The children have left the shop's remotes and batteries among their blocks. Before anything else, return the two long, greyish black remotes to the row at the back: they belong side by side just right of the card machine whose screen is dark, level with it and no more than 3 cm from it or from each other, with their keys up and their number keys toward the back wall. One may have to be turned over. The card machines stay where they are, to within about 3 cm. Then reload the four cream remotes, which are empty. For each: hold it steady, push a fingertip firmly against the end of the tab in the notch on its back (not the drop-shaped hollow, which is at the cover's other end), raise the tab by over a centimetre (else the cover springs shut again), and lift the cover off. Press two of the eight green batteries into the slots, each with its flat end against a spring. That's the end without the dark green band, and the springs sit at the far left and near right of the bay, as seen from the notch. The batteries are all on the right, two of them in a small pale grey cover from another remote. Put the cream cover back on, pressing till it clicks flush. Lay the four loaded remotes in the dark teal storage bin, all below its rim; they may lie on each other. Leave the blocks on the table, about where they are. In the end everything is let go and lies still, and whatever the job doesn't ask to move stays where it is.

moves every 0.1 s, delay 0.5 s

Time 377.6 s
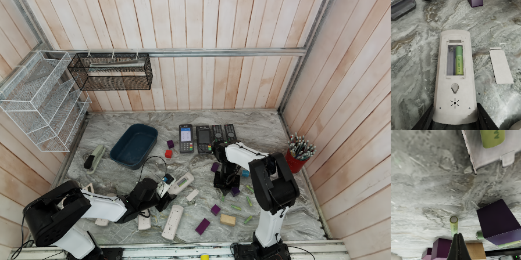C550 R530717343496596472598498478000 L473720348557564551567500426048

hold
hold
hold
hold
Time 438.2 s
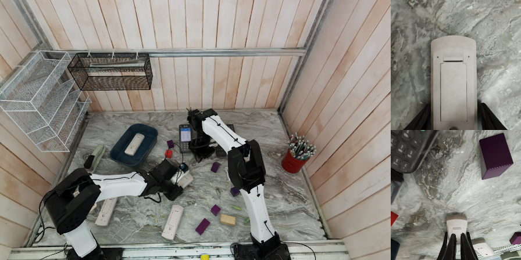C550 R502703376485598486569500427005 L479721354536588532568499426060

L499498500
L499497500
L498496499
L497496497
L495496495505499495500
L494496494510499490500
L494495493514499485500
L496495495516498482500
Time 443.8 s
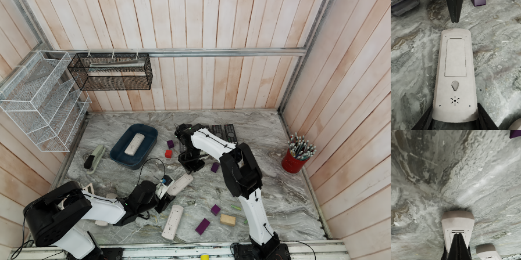C550 R492713366485598486570500428000 L472721348557563554569500428048

R500508499
R500511499
R499511499
R497511500499501500500
R497511500
R497510499
R498506499
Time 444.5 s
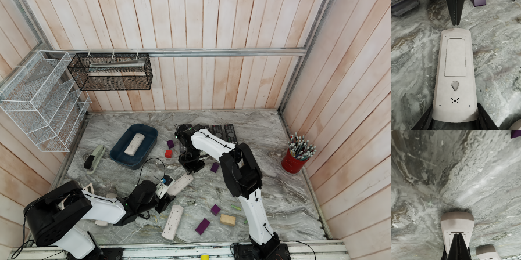C550 R492714366485598486570500428000 L472721348557562554569500428048

R498503499
R497502499
R498502499
R498502499
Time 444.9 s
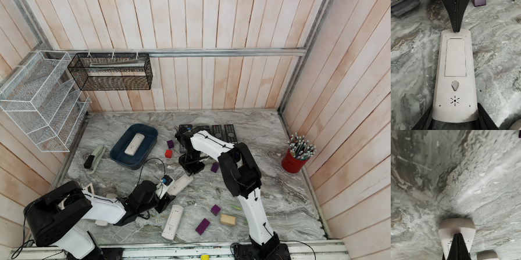C550 R492717365486598485569499428000 L472721348556563554569500428048

R498502498
R498501498
R498501498
R498500499
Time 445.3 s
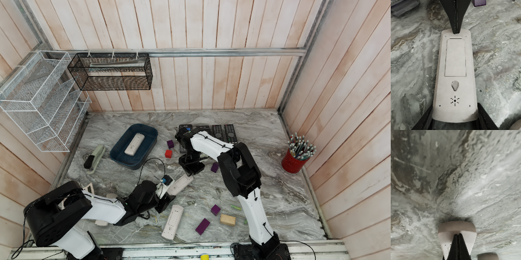C550 R492718366486598486569500428000 L472721348556563554569500428048

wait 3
R493500493498499502500
R486500486497498503500
R478500477494496505500
R473499471492494507500
R471499468491494508500
R471498469491494508500
R472497469491494509500
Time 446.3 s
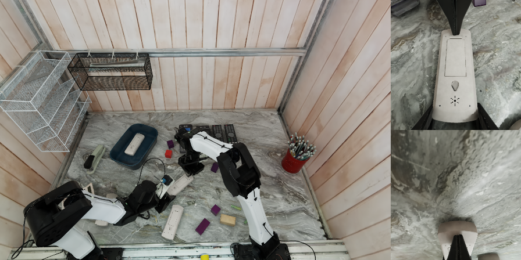C550 R491718365486598485569499428000 L472721348556563554569500428048

R472495469491494509500
R472493469490494509500
R472491469490494509500
R471489469490494509500
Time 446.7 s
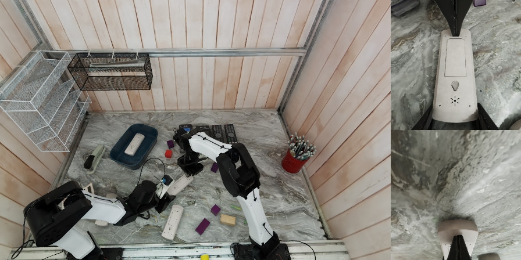C550 R491718365487598486569499428000 L472721348556563554569500428048

R471487469490494510500
R471486469490495510500
R474486472491495509500
R477486475492496509500
R479488478493496508500
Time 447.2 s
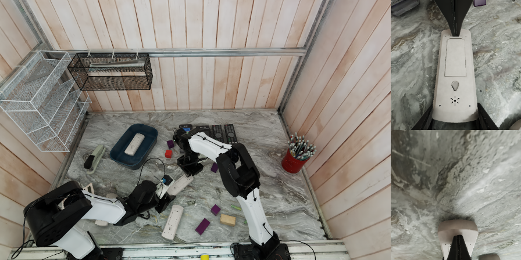C550 R491718365488598486569499428000 L472721348556563554569500428048

R481489480493497508500
R483490481494497507500
R485491483494498507500
R487492485495498506500
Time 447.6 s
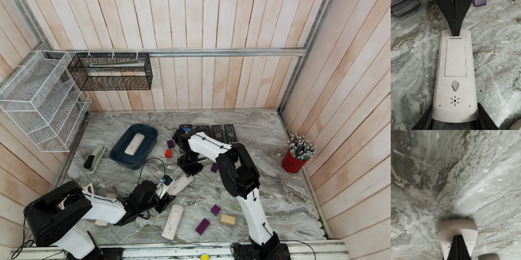C550 R491718365488598487569498428000 L472721348556563554569500428048

R488493487496498506500
R488493488496498506500
R488493487495498506500
R488493487495498506500
R488493487496498506500
R488493487495498506500
R488493487495498506500
R488493488496498506500
R488493488496499506500
R489493488496499506500
R489493488496499506500
R489494488496499505500
R489493488496499505500
R489493489496499505500
R489493489496499505500
R489493489496499505500
R489493489496499505500
R489493489496499505500
R489493489496499505500
R490491489496499505500
R490490490496499505500
R491487491496499505500
R492485492496499505500
R493483493497499505500
R494482495497500504500
R498480499498500504500
R502478503499501503500
R503482503
R503484504
R503487504
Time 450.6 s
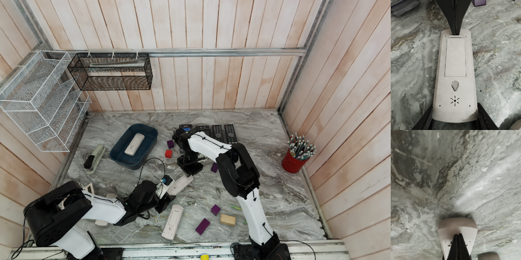C550 R491717365488598486569498428000 L472721348556563554569500428048

R503487504
R503488504
R503489504
R503490504
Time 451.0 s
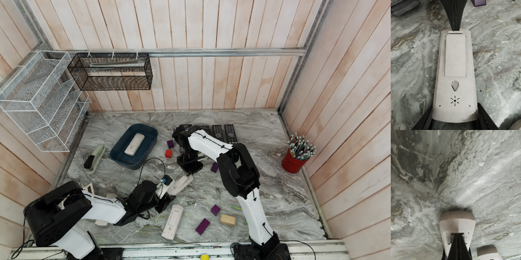C550 R490714364487598484569497428000 L472721348556563554569500428048

R504494505
R505499506503501498500
R506503507503501497500
R508504510505501496500
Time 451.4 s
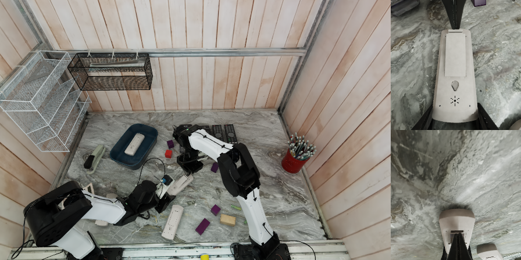C550 R490713364486598484569498428000 L472721348556563554569500428048

R508504510505501496500
R507504510504501496500
R507503509504501496500
R505503507503501497500
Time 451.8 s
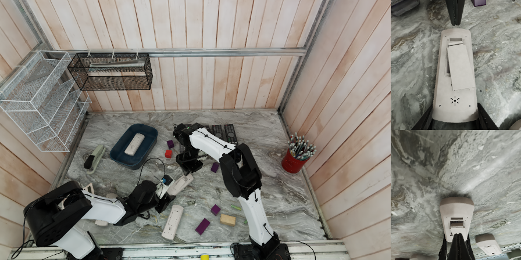C550 R489710363482597481569499428000 L472721348556563554569500428048

R503502505
R501502502
hold
hold
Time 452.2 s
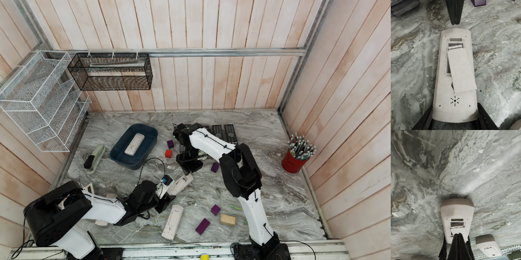C550 R489710363483597483570499428000 L472721348556563554569500428048

hold
hold
R492500491500494501535
R485500485502490502535
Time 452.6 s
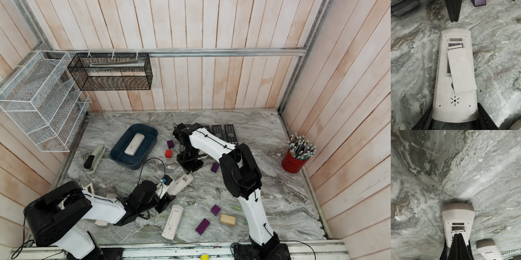C550 R490711365485598486570500428000 L472721348556563554569500428048

R485500484502489502520
R482497482503487503500
R484493487504487504500
R486492490504489504500
R488493491504490504500
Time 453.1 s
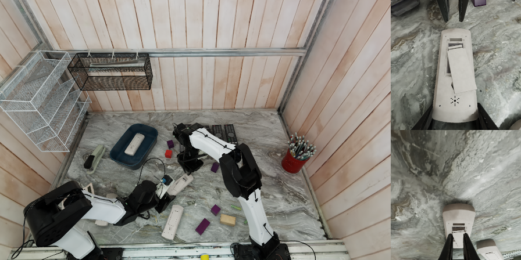C550 R490711365485598486570500429024 L472721348556563554569500428048

R491494493503492503500
R493495494502494502500
R494496496502495502500
R495499496501496501500
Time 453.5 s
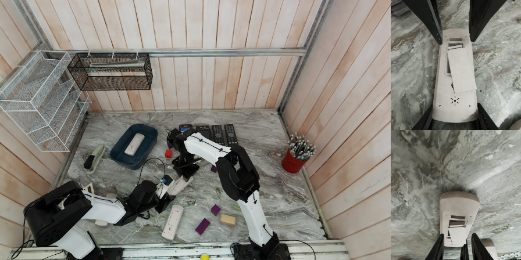C550 R485712359486598485577501437034 L472721348556563554569500428048

R496502496500496500500
R498504495499497500500
R498504496499497500500
R498504496499497500500
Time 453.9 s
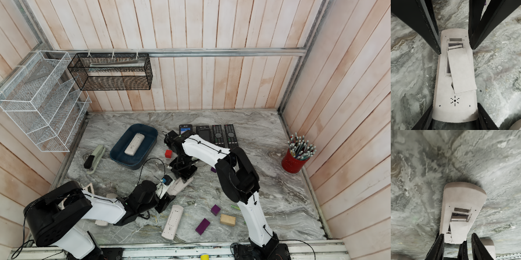C550 R483712358485598486581503441034 L472721348556563554569500428048

R498503497
R498503497
R498503497
R498503497
R498503497
R499503498
R500503498
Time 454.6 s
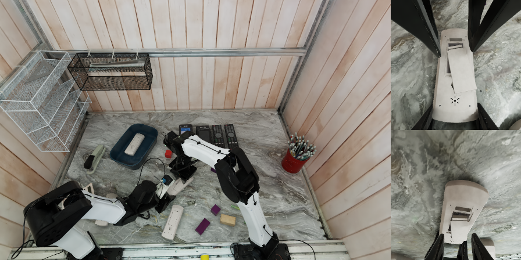C550 R483713357485598486582504442034 L472721348556563554569500428048

R500503499
R500503499
R500502499
hold
